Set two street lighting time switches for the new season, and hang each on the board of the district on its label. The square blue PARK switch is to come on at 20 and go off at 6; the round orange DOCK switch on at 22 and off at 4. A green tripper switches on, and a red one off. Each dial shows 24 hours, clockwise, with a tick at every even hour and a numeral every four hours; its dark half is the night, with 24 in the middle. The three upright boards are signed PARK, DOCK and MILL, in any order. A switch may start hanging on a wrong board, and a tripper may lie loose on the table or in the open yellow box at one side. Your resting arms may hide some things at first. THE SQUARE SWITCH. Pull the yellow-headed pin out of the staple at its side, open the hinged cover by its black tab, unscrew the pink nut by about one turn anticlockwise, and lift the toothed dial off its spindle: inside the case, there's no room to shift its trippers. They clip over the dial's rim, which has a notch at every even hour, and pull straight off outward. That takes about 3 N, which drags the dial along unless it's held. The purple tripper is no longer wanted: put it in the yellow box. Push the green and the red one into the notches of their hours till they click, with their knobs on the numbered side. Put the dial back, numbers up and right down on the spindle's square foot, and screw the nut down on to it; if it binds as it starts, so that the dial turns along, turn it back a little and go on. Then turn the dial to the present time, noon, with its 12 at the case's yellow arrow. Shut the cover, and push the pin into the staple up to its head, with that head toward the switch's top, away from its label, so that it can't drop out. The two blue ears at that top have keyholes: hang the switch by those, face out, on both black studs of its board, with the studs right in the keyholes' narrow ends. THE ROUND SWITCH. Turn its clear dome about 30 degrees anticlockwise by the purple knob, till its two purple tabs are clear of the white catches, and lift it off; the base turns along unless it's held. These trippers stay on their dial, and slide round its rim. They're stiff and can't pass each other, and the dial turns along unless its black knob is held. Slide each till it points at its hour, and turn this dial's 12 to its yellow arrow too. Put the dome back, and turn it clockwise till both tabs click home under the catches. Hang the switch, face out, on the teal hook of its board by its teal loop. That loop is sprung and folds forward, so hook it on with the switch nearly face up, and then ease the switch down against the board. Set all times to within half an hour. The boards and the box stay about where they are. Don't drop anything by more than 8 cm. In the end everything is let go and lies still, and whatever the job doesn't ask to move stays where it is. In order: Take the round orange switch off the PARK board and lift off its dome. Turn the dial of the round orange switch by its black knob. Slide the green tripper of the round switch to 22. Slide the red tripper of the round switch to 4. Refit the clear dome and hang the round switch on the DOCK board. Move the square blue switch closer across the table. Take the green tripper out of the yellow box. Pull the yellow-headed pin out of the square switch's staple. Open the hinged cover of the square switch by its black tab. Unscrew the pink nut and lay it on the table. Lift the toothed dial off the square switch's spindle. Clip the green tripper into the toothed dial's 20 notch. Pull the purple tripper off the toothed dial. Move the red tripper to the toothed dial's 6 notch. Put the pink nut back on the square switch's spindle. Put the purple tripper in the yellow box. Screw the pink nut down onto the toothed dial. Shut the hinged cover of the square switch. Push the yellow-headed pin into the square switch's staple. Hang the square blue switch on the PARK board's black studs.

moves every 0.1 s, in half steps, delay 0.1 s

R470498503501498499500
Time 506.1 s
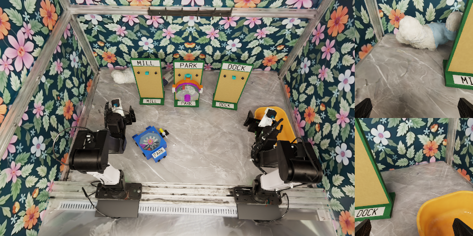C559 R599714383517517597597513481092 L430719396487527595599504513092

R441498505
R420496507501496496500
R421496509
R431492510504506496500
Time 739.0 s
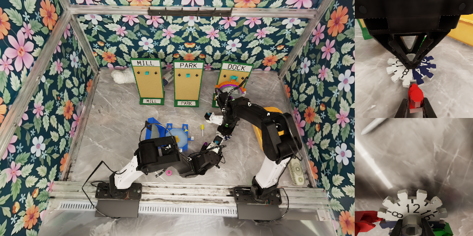C559 R559737368501600501551499586021 L552736355555532577581501441016

R495500493 L505498507
R495500493 L503498506
R494500492 L503500506
R494500492 L502498504
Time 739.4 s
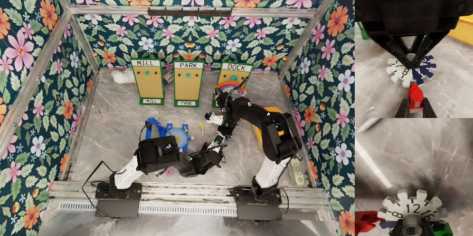C559 R560737368502600501551498586021 L552736355555533577581502441016

R494500492494500503490 L502498504
R493500490494500503490 L500498506
R491500492494500503490 L500498506
R494498495 L500502503
R494498497497500503490 L501504501
R497498500 L503506500
R497496503499500501490 L503508500
R497496506500500503490 L503510497500500500500
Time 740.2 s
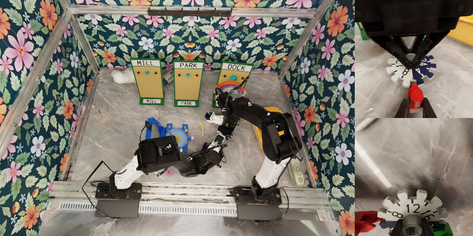C559 R560737369503600502551497586021 L553736355555533577581502441016

R496494507501500501490 L501512496499502501500
R493496505 L492510485
R492496500499498504490 L486508474499500501500
R491498497 L480508465
R490498496 L474506460
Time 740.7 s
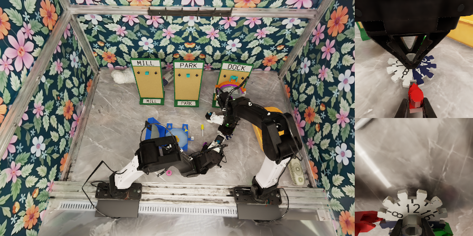C559 R560737369503600501552497586021 L553736355555532577581502441016

R491498497497498503490 L472504463500498500500
R499498507 L480494468
R502498513 L485482469500498492500
R502500518508500497490 L486478471500498492500
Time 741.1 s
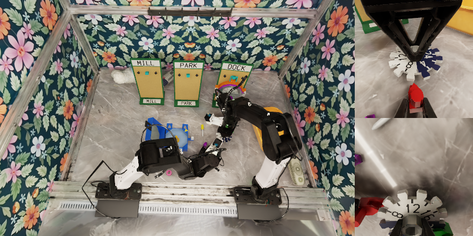C559 R559737365500600496551504586021 L550739353554534577581505441016

R502500518508500497490 L483478468500498492500
R502500518508500497490 L485478467500498492500
R502500518508500497490 L485480469500498492500
R502500518508500497490 L488482475500498492500
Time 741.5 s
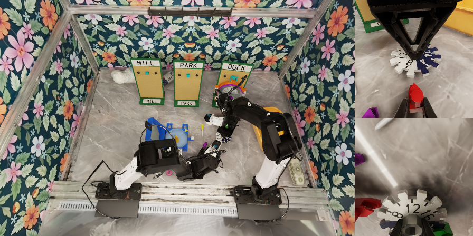C559 R559737365499600495551504586021 L549738351554534577581504441016

R504500520508500497490 L491482481500498492500
R504500520508500497490 L492482482500498492500
R504500520508500497490 L492484482501498493500
R503500517507500495490 L491484481500498494500
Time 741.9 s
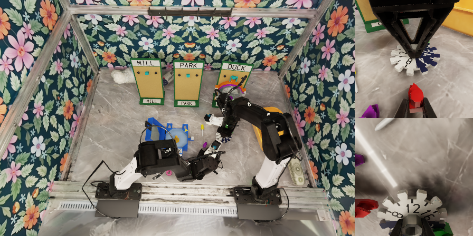C559 R558737365499600496551504586021 L548738350554534577581504442016

R502500513 L494486483500498494500
R502500510 L497488492
R500500506 L499496499
L497504500
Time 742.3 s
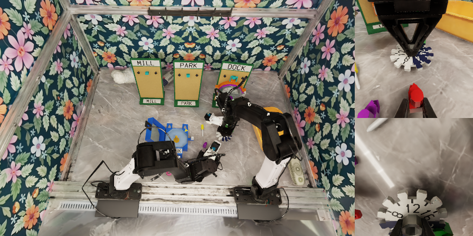C559 R559737367501600499551500586021 L548736348554532578582501442016

L497506500
L499504499
L500504500
hold
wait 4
